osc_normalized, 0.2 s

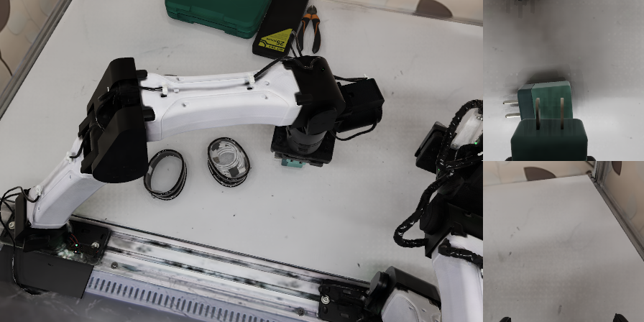R 297 -370 145, 88 -20 -42, -22 -97 0, 59. L 242 -116 76, 20 0 -98, -1 -100 0, 38. Camera -85 -81 698, 42 10 -90, 22 -98 0

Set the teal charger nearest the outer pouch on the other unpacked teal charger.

[0.000, 0.000, 0.000, 0.000, 0.000, 0.000, -0.27, 0.020, 0.000, -0.039, 0.002, 0.000, 0.042, 0.42]
